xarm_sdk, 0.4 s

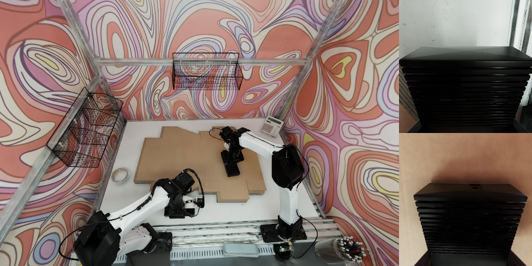R 351 -118 66, 0 1 -100, 11 -99 -1, 67. L 124 165 64, 0 -9 -100, -100 6 -1, 67. Camera -104 102 887, 64 -6 -77, -7 -100 1
right.set_servo_cartesian([350.6, -117.7, 65.9, -179.6, 0.2, 6.3])
right.set_gripper_position(625)
left.set_servo_cartesian([124.2, 165.0, 64.3, -179.5, -5.1, -93.4])
left.set_gripper_position(623)

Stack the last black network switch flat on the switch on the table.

right.set_servo_cartesian([334.7, -108.6, 97.8, -179.8, -0.1, 13.3])
right.set_gripper_position(243)
left.set_servo_cartesian([114.7, 167.2, 19.2, -179.1, -6.4, -93.9])
left.set_gripper_position(292)
